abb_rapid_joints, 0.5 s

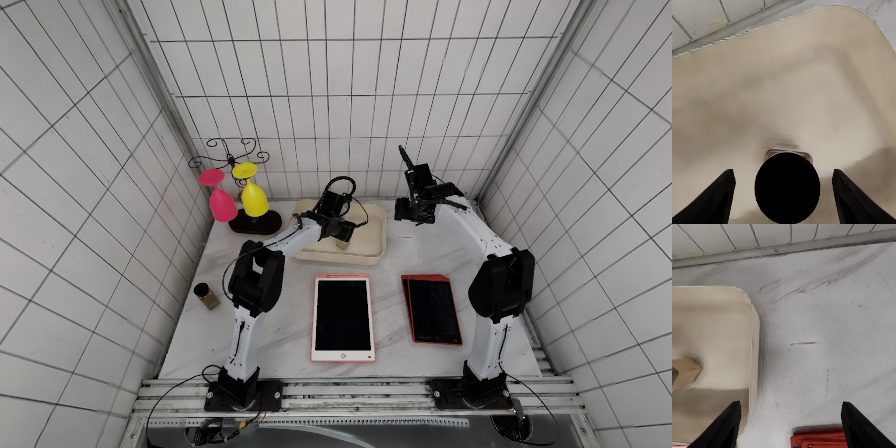R joints 16 113 108 -55 9 21, 482 -189 201, 51 -1 -86, -10 -99 -5, 71. L joints -28 124 100 -26 -1 -1, 501 33 111, 55 -31 -78, -48 -88 1, 68. Camera -119 51 892, 63 0 -77, -1 -100 -1
T_ROB_R: MoveAbsJ [16.5,113.5,108.3,-54.8,9.4,20.7], vmax, fine, tool0;
T_ROB_R: g_MoveTo 71.1;
T_ROB_L: MoveAbsJ [-28.4,124.5,99.5,-26.0,-0.8,-0.9], vmax, fine, tool0;
T_ROB_L: g_MoveTo 68.4;

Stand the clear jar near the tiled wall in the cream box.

T_ROB_R: g_MoveTo 70.5;
T_ROB_L: MoveAbsJ [-28.6,122.4,101.7,-29.0,-1.4,-1.3], vmax, fine, tool0;
T_ROB_L: g_MoveTo 67.8;
